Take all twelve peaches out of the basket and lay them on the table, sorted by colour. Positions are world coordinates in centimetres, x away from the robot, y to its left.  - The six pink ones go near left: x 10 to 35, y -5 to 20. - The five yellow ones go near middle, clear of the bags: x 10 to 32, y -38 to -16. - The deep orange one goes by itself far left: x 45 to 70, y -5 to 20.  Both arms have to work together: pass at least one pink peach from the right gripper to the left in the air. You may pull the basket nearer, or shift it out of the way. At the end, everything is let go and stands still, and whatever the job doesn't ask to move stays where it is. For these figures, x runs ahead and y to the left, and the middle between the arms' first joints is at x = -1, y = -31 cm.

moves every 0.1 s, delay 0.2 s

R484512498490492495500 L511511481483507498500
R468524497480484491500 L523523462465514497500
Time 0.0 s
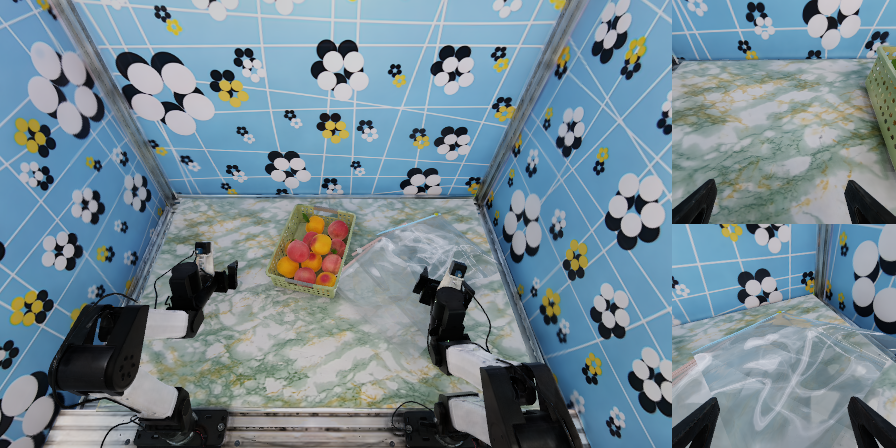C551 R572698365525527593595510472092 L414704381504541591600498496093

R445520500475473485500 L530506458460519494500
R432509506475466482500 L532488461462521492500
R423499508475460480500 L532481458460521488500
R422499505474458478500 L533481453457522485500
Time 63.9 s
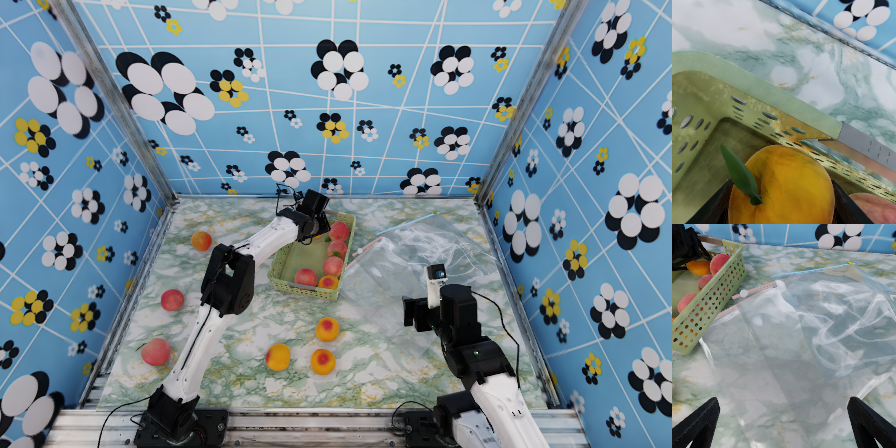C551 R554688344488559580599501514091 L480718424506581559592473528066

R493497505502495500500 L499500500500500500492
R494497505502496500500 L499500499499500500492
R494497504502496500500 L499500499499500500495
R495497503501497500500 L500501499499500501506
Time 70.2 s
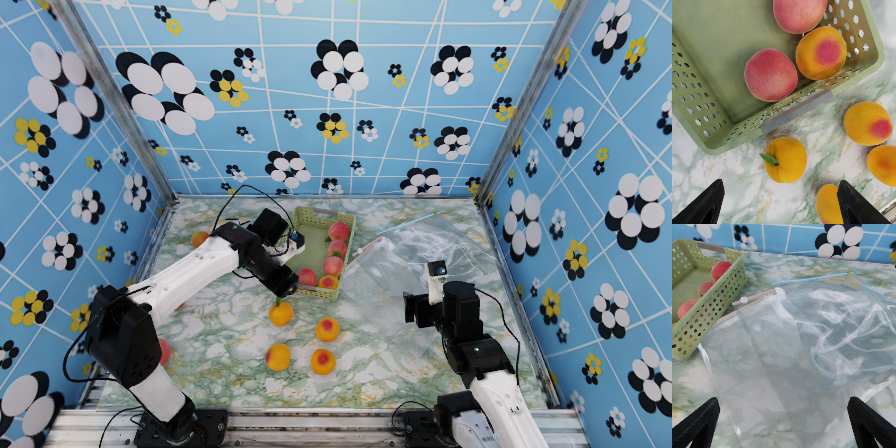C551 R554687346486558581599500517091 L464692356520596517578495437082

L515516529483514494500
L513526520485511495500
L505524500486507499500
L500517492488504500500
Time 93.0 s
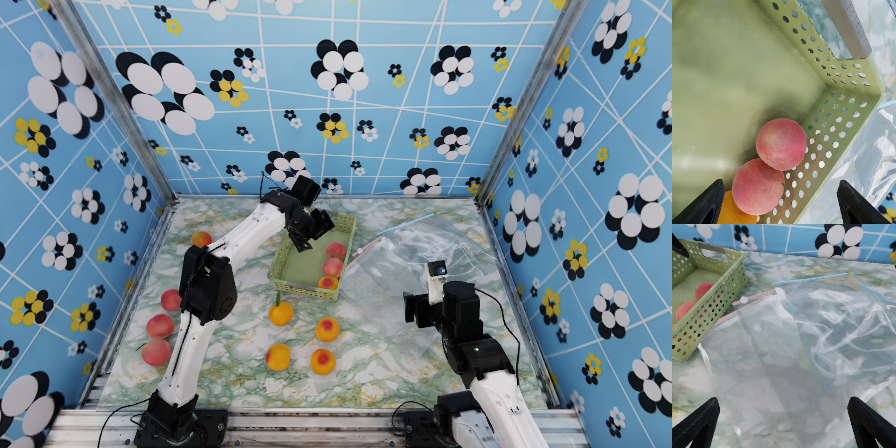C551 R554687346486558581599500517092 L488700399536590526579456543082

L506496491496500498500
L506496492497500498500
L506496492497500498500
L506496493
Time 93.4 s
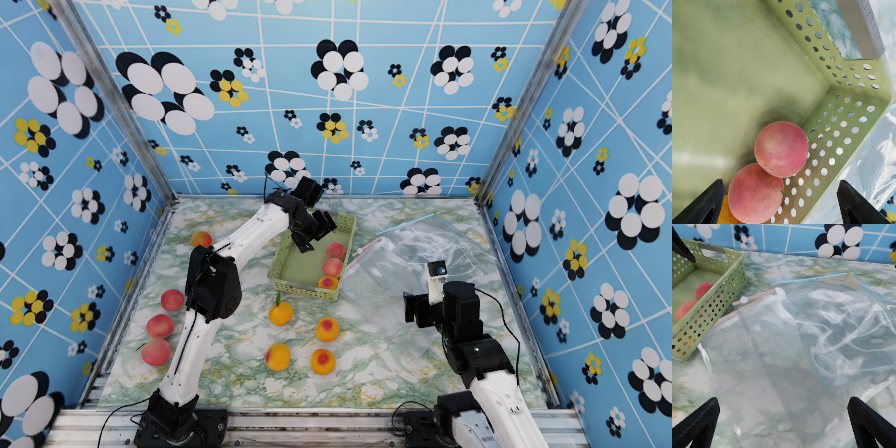C551 R554687346486558581599500517092 L489702399536590523579458545082

L505495495
L503496498
hold
hold
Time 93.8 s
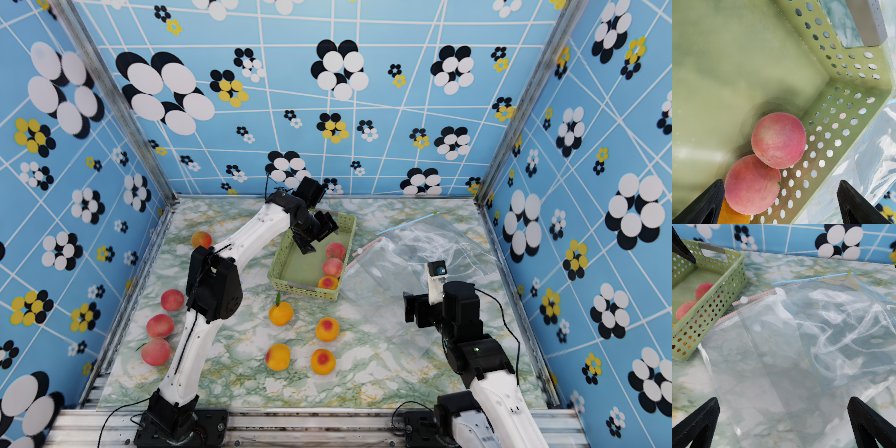C551 R554687346486558581599500517092 L491701397537590521578457546082

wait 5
L503512502502498504500
L508523503503496507500
L512533505503496507500
L515542507502497507500
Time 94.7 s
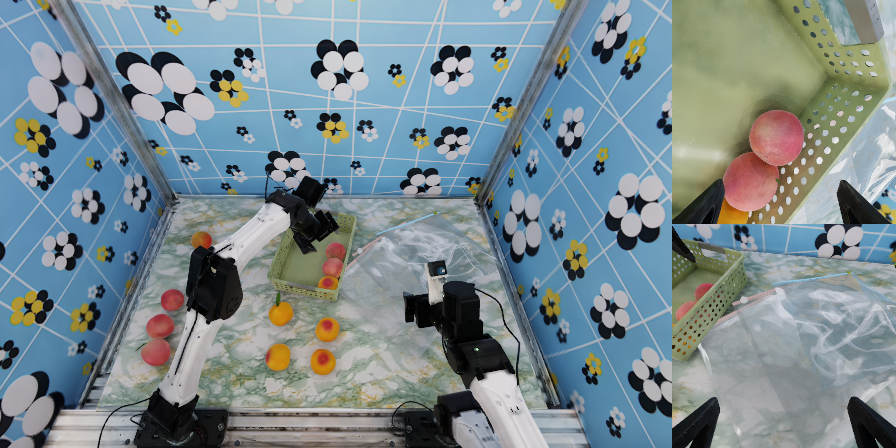C551 R554687346486558581599500517092 L491701397537590521578457546082

L511542509501498505500
L506536512502498504500
L505523514504498502500
L506513515505498500500
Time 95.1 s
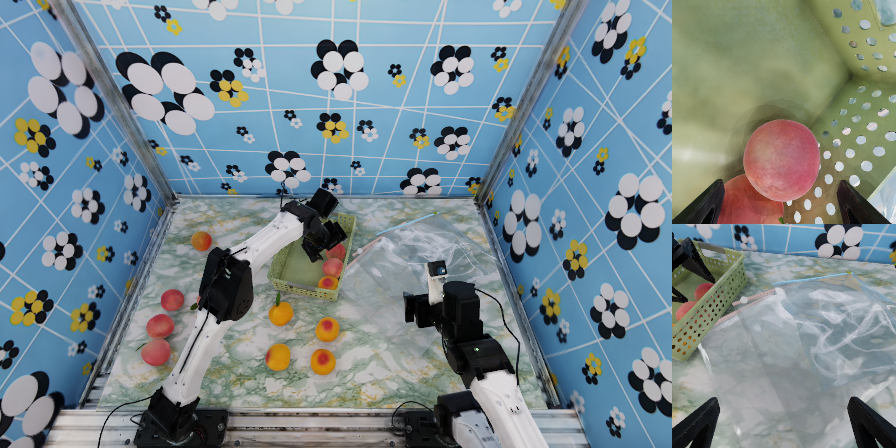C551 R554687346486558581599500517092 L496713397531593520580463547082

L507507508504499500495
L507505501503499501495
L505505498502500501492
L504506499502500502492
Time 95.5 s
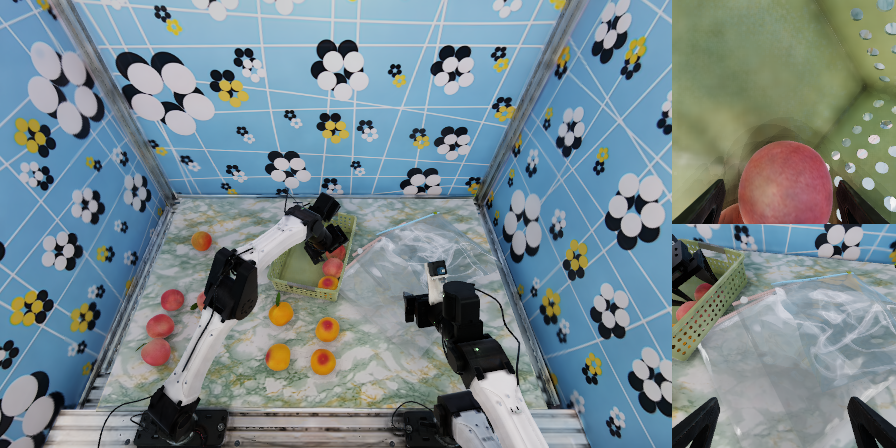C551 R554687346486558581599500517092 L497717398531593522580462548079

L501506500501500502492
L500504500501499502492
L500504501501499501492
L500504501501499501492
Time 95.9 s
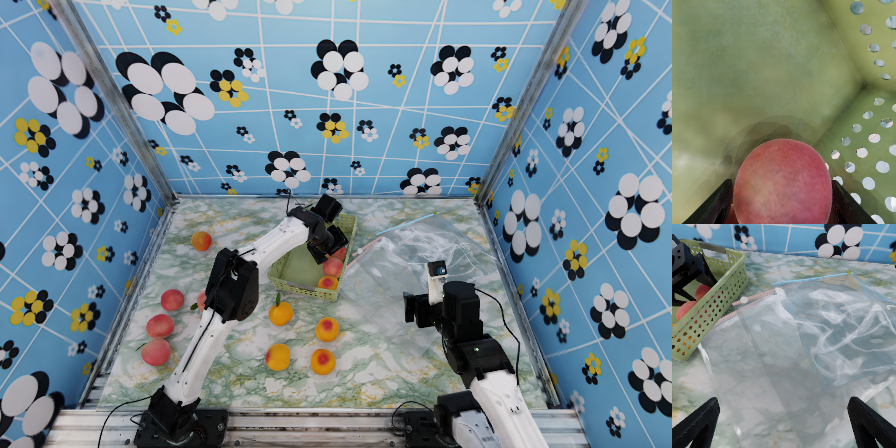C551 R554687346486558581599500517092 L498718398531593522580462547068

L500504500501500501492
L500504500501500501492
L499504500501500501492
L499502499500500501492
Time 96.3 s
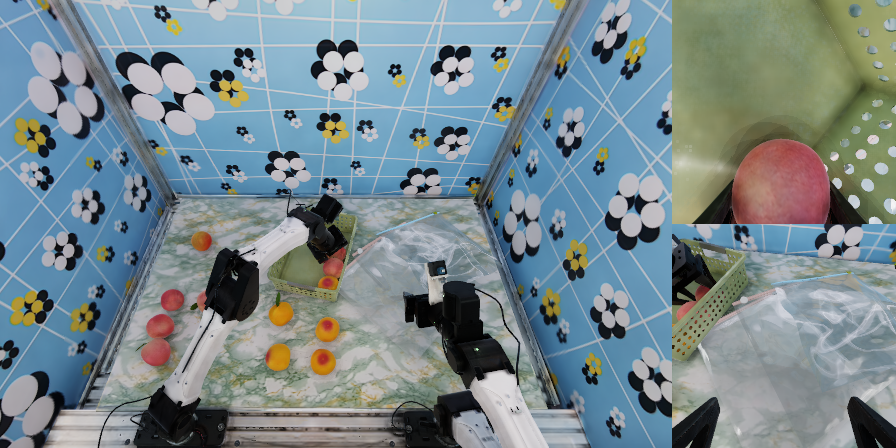C551 R554687346486558581599500517092 L498718398530592523580462547060

L499502499500500501495
L499502499500500501495
L499502499500500501506
L499501499
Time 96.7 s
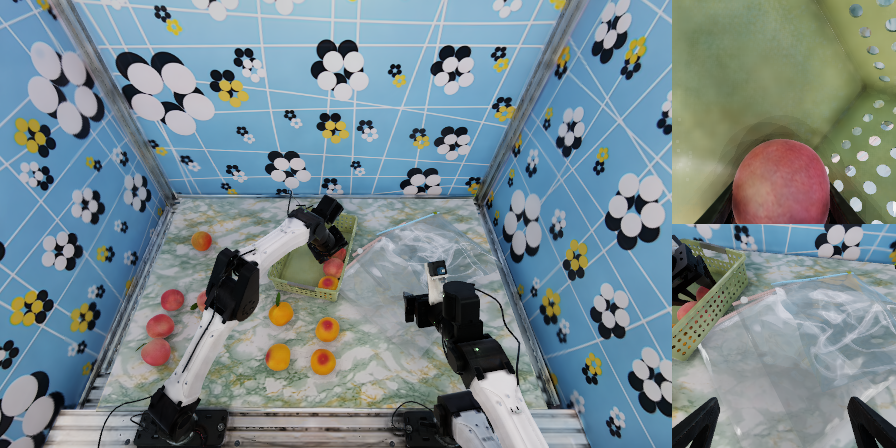C551 R554687346486558581599500517092 L499718398530592524580462547059

L499501499
L499502499
L499501499
L499501499
L499501499
L492490491497501502500
L486478483495502505500
L486453485499505504500
L487427489504508503500
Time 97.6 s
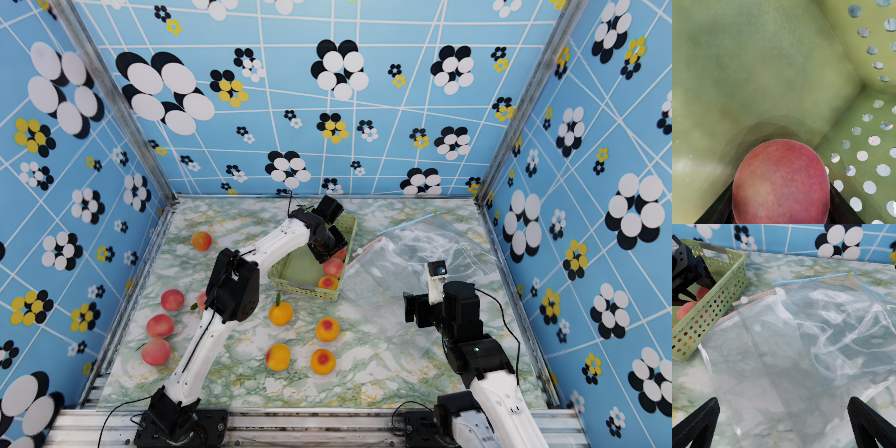C551 R554687346486558581599500517092 L498718398529593524580462547059

L480408490509510501500
L471395491514511499500
L451411478512511502500
L435436471509511505500
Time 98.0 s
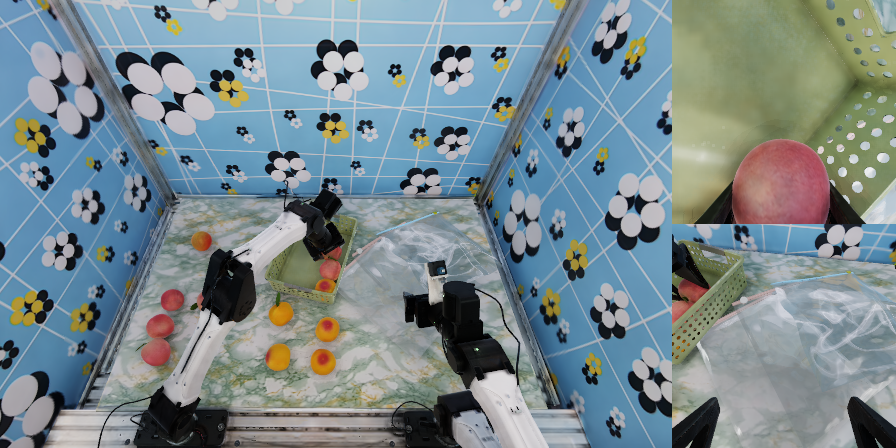C551 R554687346486558581599500517092 L494708394525594521585468543059

L423467465505510508500
L423484465505510508500
L426489464506510508500
L429485466508511507500
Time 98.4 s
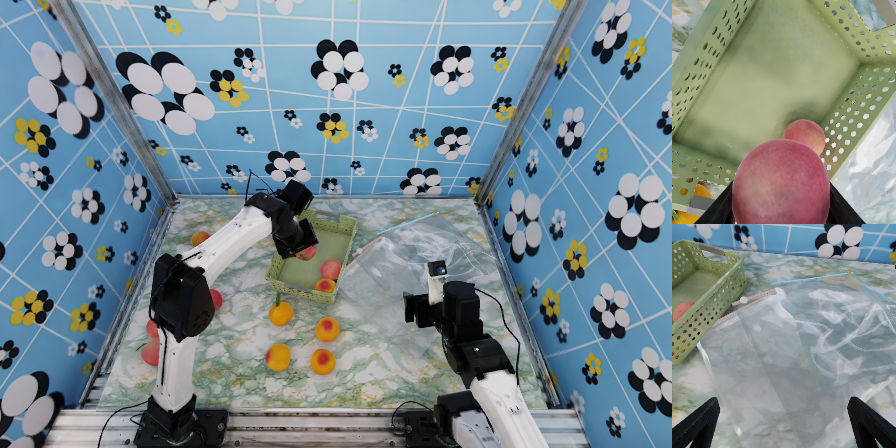C551 R554687346486558581599500517092 L473693381520596521590473535059

L432480469509510505500
L431481470509509505500
L431484470508506506500
L431487470507504506500
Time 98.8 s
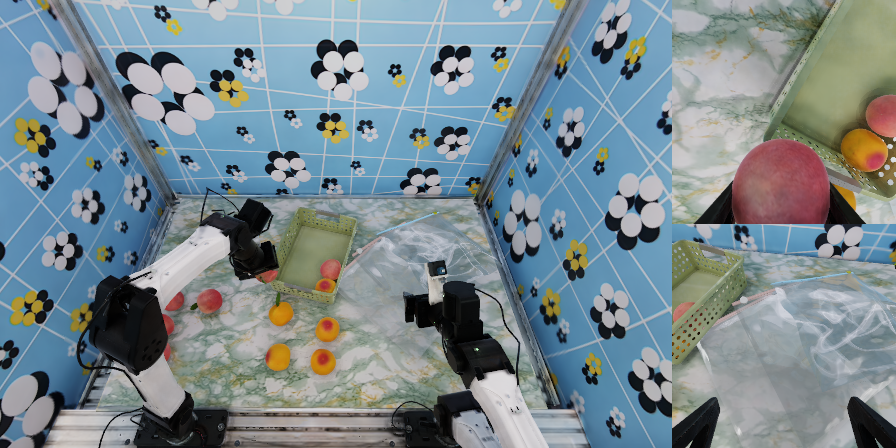C551 R554687346486558581599500517092 L448695365511598518594483529059

L432490473507501506500
L431493474508498506500
L434502478508494506500
L436510482509491506500
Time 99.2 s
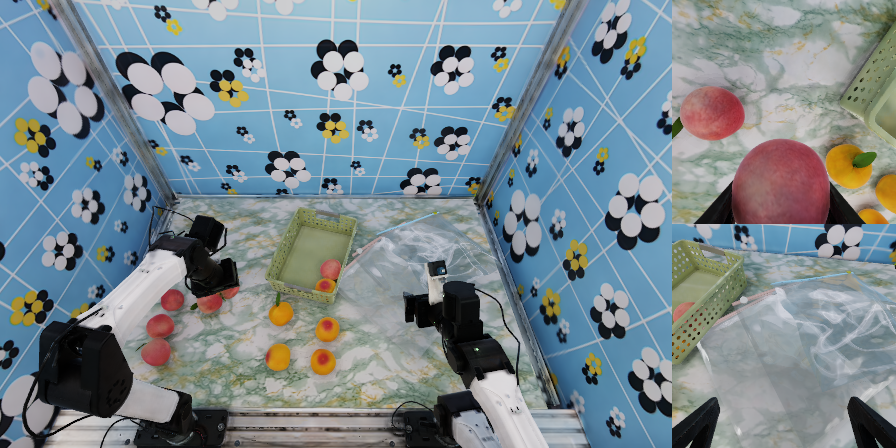C551 R554687346486558581599500517092 L424695353504598520594489531059

L452523488507494505500
L466531492506497504500
L483529501505502502500
L492523509506504501500
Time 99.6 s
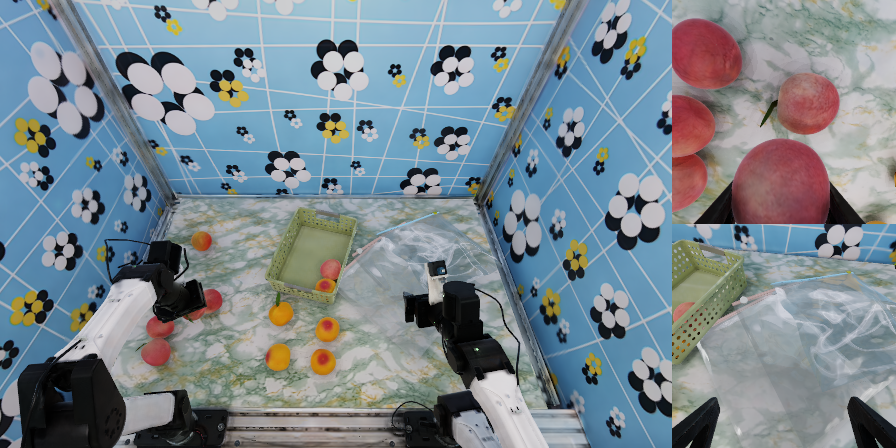C551 R554687346486558581599500517092 L404704342496598519590495543059

L496514516508504501500
L498513516507503501500
L498510512506502500500
L499509509504502500500
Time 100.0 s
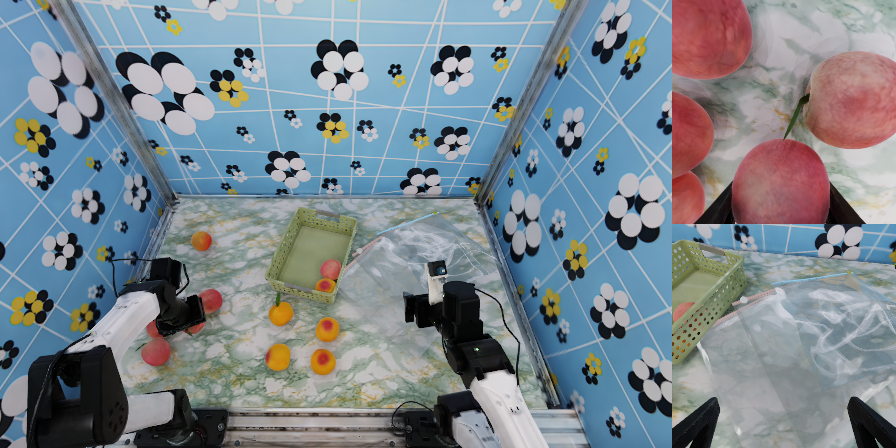C551 R554687346486558581599500517092 L402715338495598518591497542059

L499503509504501500524
L499498510504501500524
L499495510505501499514
L499494510504501499500
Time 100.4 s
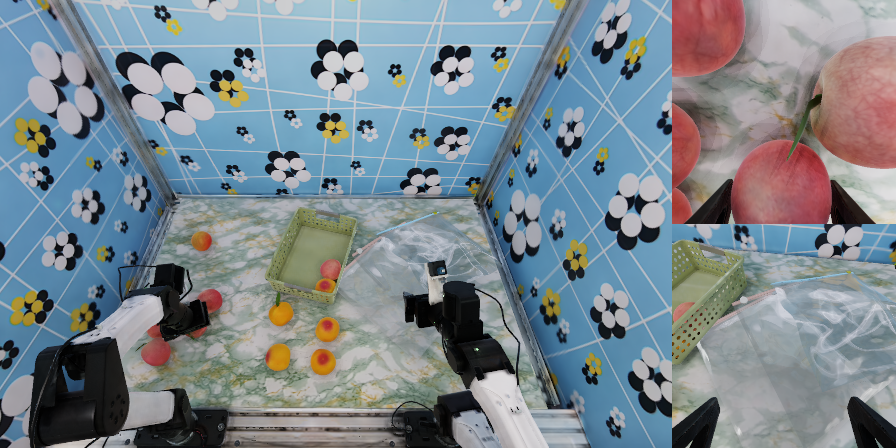C551 R554687346486558581599500517092 L402720338495598517591497541074

L499494509504501499500
L499494509504501499500
L499494508504501499500
L500494507503501499500
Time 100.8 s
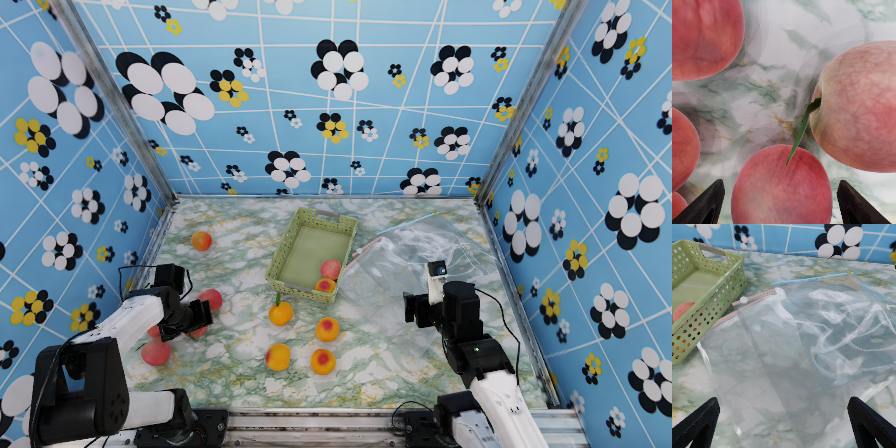C551 R554687346486558581599500517092 L402720339495598518591497541082

L500495506
L501495506
L501496505
L501497502
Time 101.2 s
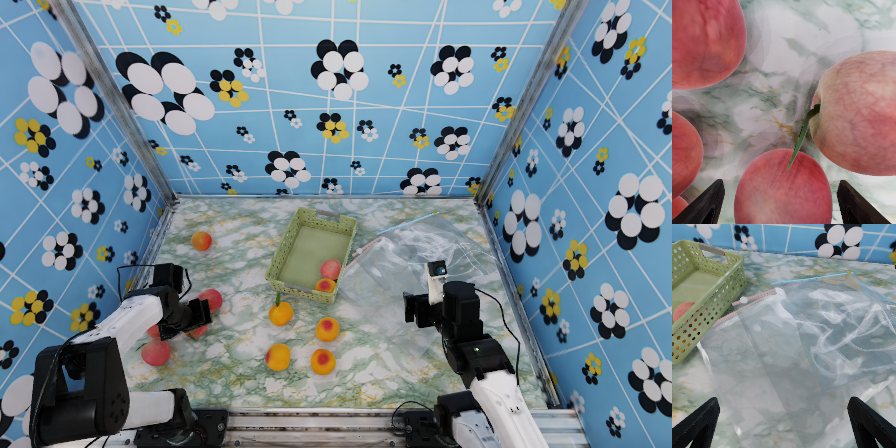C551 R554687346486558581599500517092 L402719340495598520591497540082

hold
hold
L503487485494498498500
L506475470489496496500
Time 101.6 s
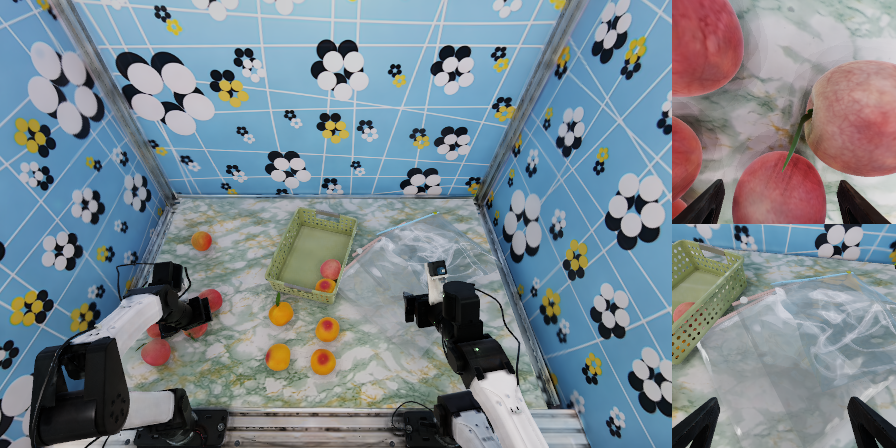C551 R554687346486558581599500517092 L402719340496598521591496540082

L510453480494493494500
L513439491499490491500
L534447509500494488500
L555461518498500485500
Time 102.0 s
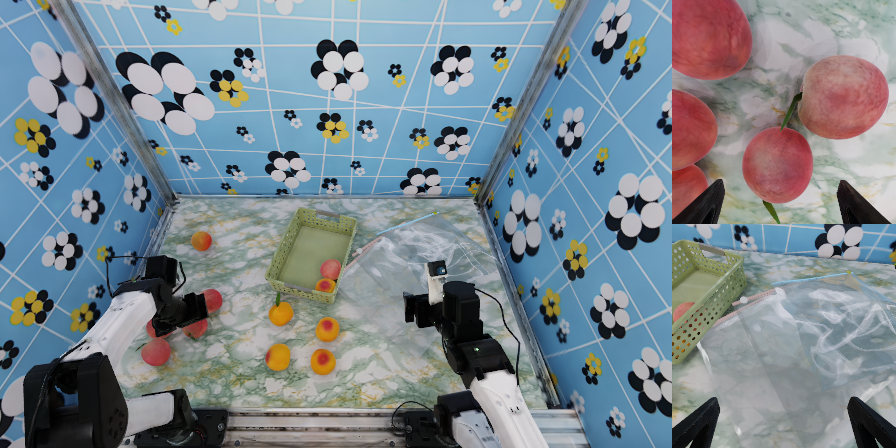C551 R554687346486558581599500517092 L403708339498598521590493542082

L573484520491503483500
L576499521486501481500
L573506522484496482500
L572505523483492483500
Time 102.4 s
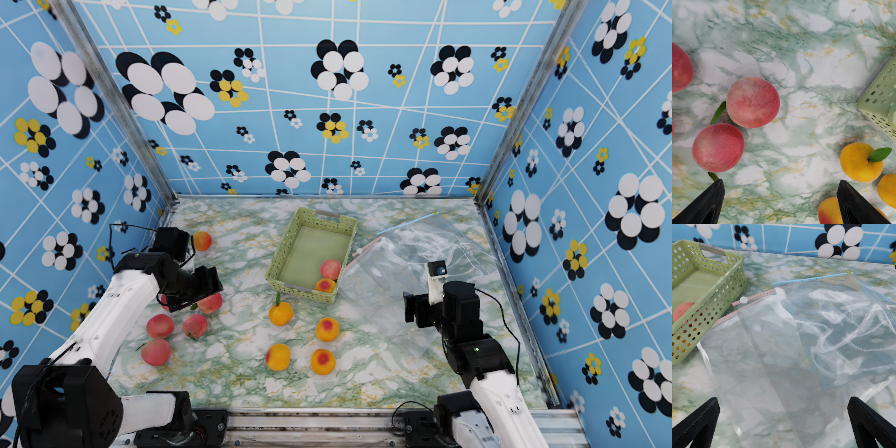C551 R554687346486558581599500517092 L416693348509596526590481539082

L571503524482490484500
L571503525480488485500
L569505523478488487500
L569506520476488489500
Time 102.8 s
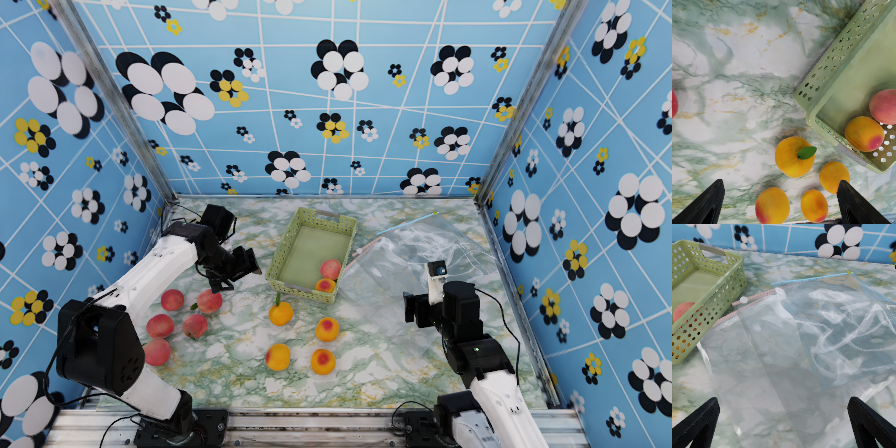C551 R554687346486558581599500517092 L443692361527595513585470542082

L568507520477489491500
L567509520477490493500
L564514522482493494500
L562519524485495495500
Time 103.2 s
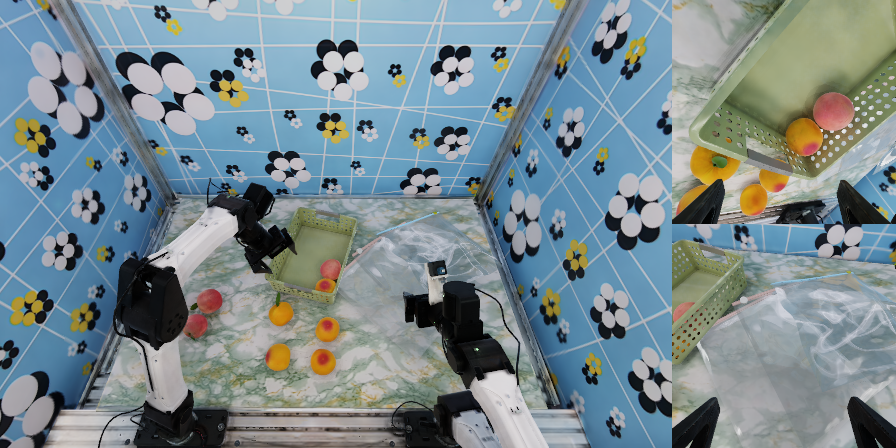C551 R554687346486558581599500517092 L466691374539592502578466553082

L547527513487496497500
L535533504488497499500
L516529492488498502500
L507520491490498502500
